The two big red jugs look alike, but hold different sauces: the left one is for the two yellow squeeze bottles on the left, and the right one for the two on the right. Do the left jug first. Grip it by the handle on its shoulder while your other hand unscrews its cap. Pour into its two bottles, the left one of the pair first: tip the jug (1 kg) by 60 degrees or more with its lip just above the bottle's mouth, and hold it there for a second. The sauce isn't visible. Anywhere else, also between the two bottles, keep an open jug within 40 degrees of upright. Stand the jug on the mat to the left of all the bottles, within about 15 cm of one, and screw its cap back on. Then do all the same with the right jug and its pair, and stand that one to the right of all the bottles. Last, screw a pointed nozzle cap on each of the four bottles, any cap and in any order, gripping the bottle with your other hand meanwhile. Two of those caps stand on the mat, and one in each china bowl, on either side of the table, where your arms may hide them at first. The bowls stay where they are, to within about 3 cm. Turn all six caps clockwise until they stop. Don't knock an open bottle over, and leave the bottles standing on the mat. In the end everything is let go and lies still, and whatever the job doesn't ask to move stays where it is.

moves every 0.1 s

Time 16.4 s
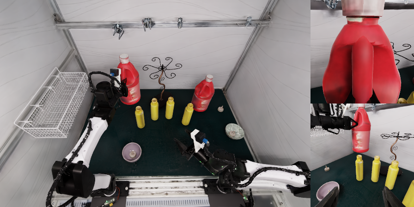C550 R532643323434501576576502565069 L464618392528502596596504472014

R501496501 L539341395546527488490
R501497501 L537351395545528487490
R500498500 L533360396544528486490
L530372399544526485490
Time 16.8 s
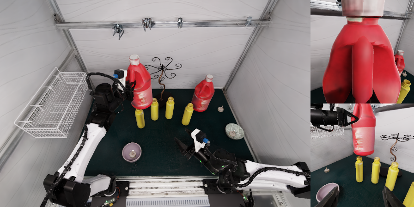C550 R532642323434499576575502566069 L479611378552499586586497448014

L527383400544525485490
L524399404543522486490
L521414409541520486490
L516424418541517486490
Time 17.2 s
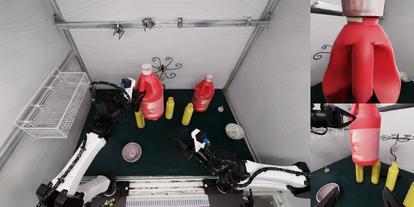C550 R532642323434499575575502566069 L492615362570499572571495430014

L512428424541514484490
L507427428542512482490
L505423431544510479490
L502418435546509476490
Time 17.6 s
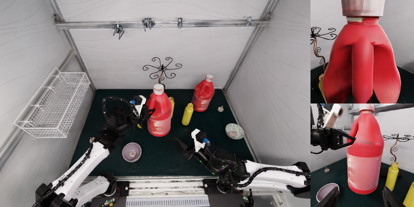C550 R532642323434499575575502566069 L501632352579506561561492421014

L501415439548508473490
L500414443548507471490
L499414445547507469490
L501415446547508467490
